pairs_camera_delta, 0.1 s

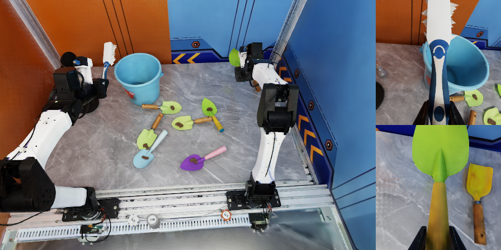R 258 -238 1046, -2 -11 99, 99 -17 0, 23. L -322 -163 843, 23 -49 84, 96 -3 -28, 22. Camera 878, 0 -53 -85

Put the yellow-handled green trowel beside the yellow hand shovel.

R: position x=+14 y=+36 z=+41 rotation rx=-5.7 ry=-1.1 rz=+5.1 grip=-23 | L: position x=+0 y=+0 z=+0 rotation rx=+0.0 ry=+0.1 rz=+0.0 grip=-22
